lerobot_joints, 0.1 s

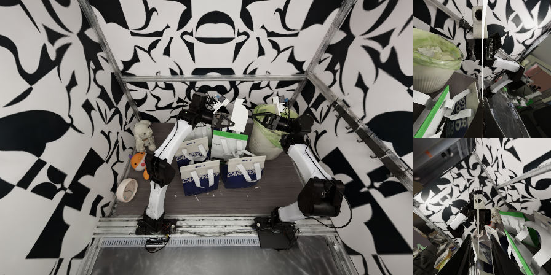R joints -5 87 72 44 -75 65, 370 -171 441, 30 95 11, 79 -18 -59, 32. L joints -27 122 134 -38 76 -9, 355 -68 404, -28 -95 -11, -80 17 58, 0. Camera -118 61 893, 63 -2 -78, -1 -100 1
{"right_j1.pos": -4.7, "right_j2.pos": 86.6, "right_j3.pos": 71.7, "right_j4.pos": 43.8, "right_j5.pos": -75.0, "right_j6.pos": 64.9, "right_grip.pos": 33, "left_j1.pos": -27.2, "left_j2.pos": 122.3, "left_j3.pos": 134.1, "left_j4.pos": -37.6, "left_j5.pos": 76.3, "left_j6.pos": -9.0, "left_grip.pos": 0}

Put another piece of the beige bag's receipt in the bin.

{"right_j1.pos": -4.4, "right_j2.pos": 85.1, "right_j3.pos": 70.6, "right_j4.pos": 43.6, "right_j5.pos": -75.3, "right_j6.pos": 64.6, "right_grip.pos": 34, "left_j1.pos": -27.2, "left_j2.pos": 122.3, "left_j3.pos": 134.1, "left_j4.pos": -37.6, "left_j5.pos": 76.3, "left_j6.pos": -9.0, "left_grip.pos": 0}
